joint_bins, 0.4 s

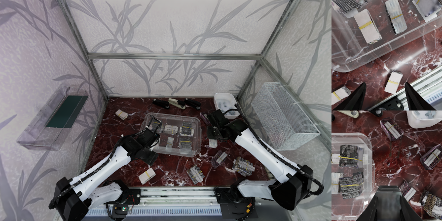R joints 29 75 69 -61 17 34, 278 -200 187, 46 -7 -88, -14 -99 0, 31. L joints -41 64 53 -63 -3 -7, 174 161 133, 25 -16 -96, -57 -82 -1, 71. Camera -120 76 883, 63 -1 -77, -1 -100 1

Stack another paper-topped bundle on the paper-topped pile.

128 128 128 128 128 128 60 112 102 93 137 131 138 198
